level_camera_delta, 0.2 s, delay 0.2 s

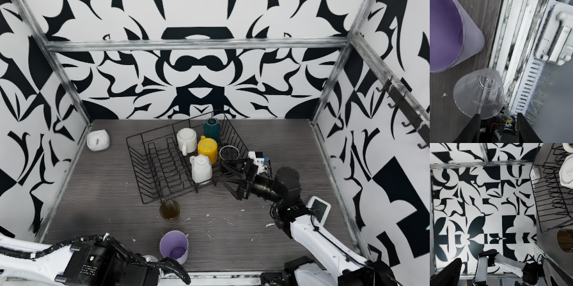R 33 619 384, -91 0 42, 0 100 -2, 95. L -194 745 119, 16 98 11, 26 7 -96, 39. Camera 889, 0 78 63, 100 0 0

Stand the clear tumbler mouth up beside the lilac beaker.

R500500500500500500501 L497502500500499502499
